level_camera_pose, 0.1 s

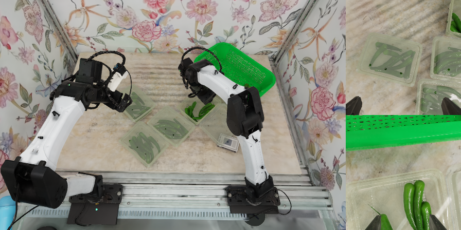R 162 798 569, 38 90 23, 57 -4 -82, 53. L -193 655 468, 33 80 51, 83 1 -56, 89. Camera 885, 1 86 51, 100 -1 0
R541700392538590523557496418053 L452664367533580551583501444089

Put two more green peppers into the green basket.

R545705393548586516550489414049 L452664367533580551583501444090
